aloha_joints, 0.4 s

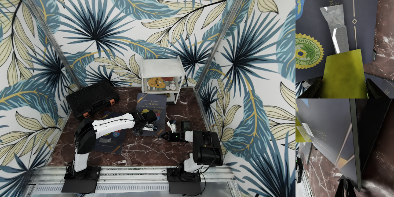R joints -6 88 24 -8 -52 -5, 238 -193 26, 25 77 -59, 26 -64 -72, 6. L joints -59 115 95 -60 -25 43, 277 -20 115, 42 7 -90, -90 19 -40, 69. Camera -116 -67 895, 63 -1 -78, 2 -100 3
[-1.037, 2.005, 1.663, -1.051, -0.435, 0.749, 0.73, -0.101, 1.543, 0.426, -0.144, -0.900, -0.092, 0.06]

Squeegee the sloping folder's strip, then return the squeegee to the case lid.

[-1.034, 2.026, 1.674, -1.039, -0.433, 0.754, 0.58, -0.100, 1.551, 0.403, -0.166, -0.827, -0.080, 0.06]
